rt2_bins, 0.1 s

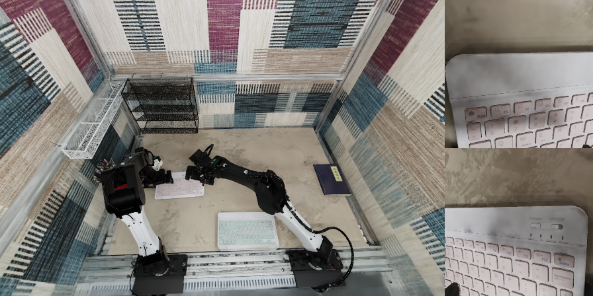R 374 185 37, 25 43 -87, -2 -89 -45, 93. L 356 354 27, 8 -28 -96, 5 -96 28, 93. Camera -114 66 884, 63 -2 -78, -3 -100 0

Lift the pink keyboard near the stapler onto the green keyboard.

0 128 121 133 125 129 127 0 125 126 134 129 128 128 0
